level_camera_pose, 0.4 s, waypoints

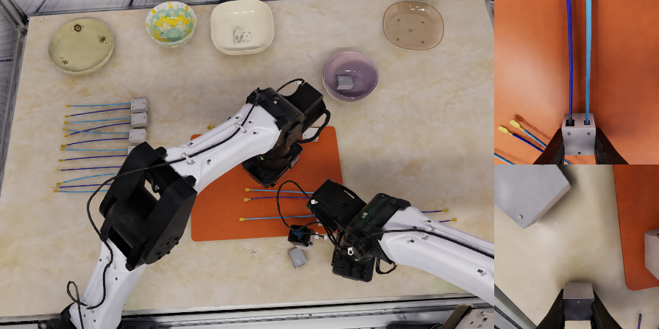R 160 840 145, 2 100 0, 25 0 97, 24. L 19 836 312, 0 100 -1, 68 1 73, 24. Camera 853, -3 93 37, 100 4 0
R540710286502600500525500597024 L505709328500600499568501573024

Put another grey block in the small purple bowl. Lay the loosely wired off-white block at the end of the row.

R540701287501600500525499597000 L505705328500600499568501573000
